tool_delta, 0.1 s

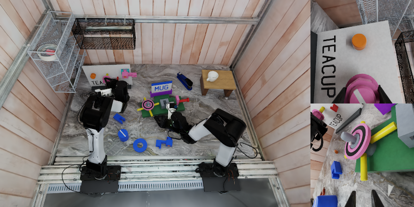R 29 892 469, -70 40 59, 63 74 24, 22. L -280 814 672, -67 9 73, 7 -98 18, 40. Camera 950, 2 84 54, 100 -2 0

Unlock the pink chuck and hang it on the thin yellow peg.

R500500500500500500499 L498502503502502501460
